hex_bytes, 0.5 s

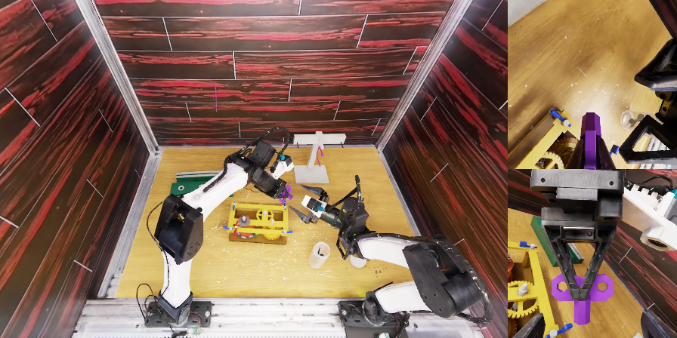R 148 696 440, -79 7 60, 49 -50 71, 79. L 101 705 460, 65 76 3, 56 -46 -69, 6. Camera 885, -1 77 63, 100 1 0

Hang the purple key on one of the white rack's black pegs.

7FC7FE8008008008002758097FF805800809812FFF
